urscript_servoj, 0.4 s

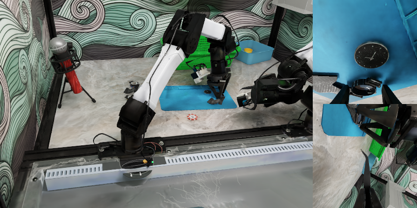R joints 88 68 22 -42 69 -20, 164 -170 95, 94 -1 -35, 34 30 89, 8. L joints -50 139 119 -68 12 -100, 276 -85 21, -14 -15 -98, 75 -66 -1, 48. Camera -662 364 557, 84 -17 -51, -18 -98 2
servoj([1.5386, 1.1837, 0.3829, -0.7371, 1.2005, -0.3433]) # right
rq_move(232) # right
servoj([-0.8808, 2.4305, 2.0698, -1.1792, 0.2107, -1.7453]) # left
rq_move(126) # left

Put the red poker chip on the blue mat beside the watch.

rq_move(255) # right
servoj([-0.8871, 2.3880, 2.1088, -1.2708, 0.1964, -1.7033]) # left
